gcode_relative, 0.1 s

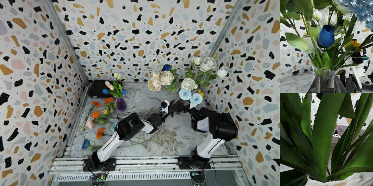R 402 -300 154, 90 43 1, 43 -90 -1, 93. L 334 -199 219, 60 -69 41, -79 -58 17, 18. Camera -130 61 881, 64 -2 -76, -2 -100 1

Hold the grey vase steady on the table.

T1 G91 G1 X-0.3 Y0.6 Z-0.2 A0.0 B-0.1 C0.1 S93.0
T2 G91 G1 X0.0 Y0.0 Z0.0 A0.0 B0.0 C0.0 S17.8
